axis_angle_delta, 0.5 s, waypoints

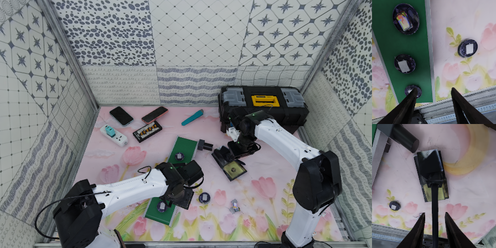R 339 -161 130, 7 3 -100, 32 -95 0, 34. L 176 86 88, 13 -5 -99, -36 -93 0, 60. Camera -111 59 887, 64 0 -77, 0 -100 0

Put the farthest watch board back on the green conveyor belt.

right position: -0.3 -0.1 3.3; rotation: -0.46 0.89 -0.02 0.7; gripper: 3.4
left position: 2.3 -7.4 -1.4; rotation: -0.06 -0.70 0.71 1.6; gripper: 5.9
